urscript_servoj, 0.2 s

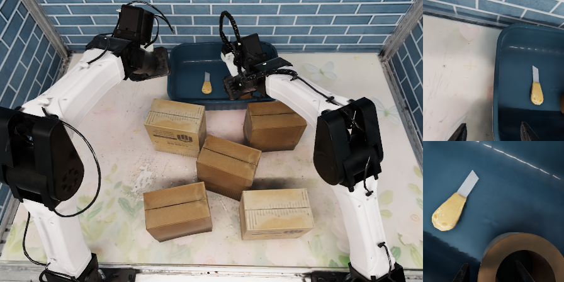R joints 27 140 118 -31 -1 -3, 555 -33 56, 53 29 -80, 49 -87 0, 40. L joints -14 119 105 -38 -4 -22, 538 183 153, 61 -9 -78, 9 -98 18, 49. Camera -2 10 715, 48 3 -88, 2 -100 -2
servoj([0.4650, 2.4451, 2.0644, -0.5431, -0.0235, -0.0581]) # right
rq_move(143) # right
servoj([-0.2378, 2.0836, 1.8379, -0.6557, -0.0635, -0.3810]) # left
rq_move(118) # left

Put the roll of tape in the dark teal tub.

servoj([0.4644, 2.4085, 2.0553, -0.5602, -0.0297, -0.0550]) # right
rq_move(116) # left
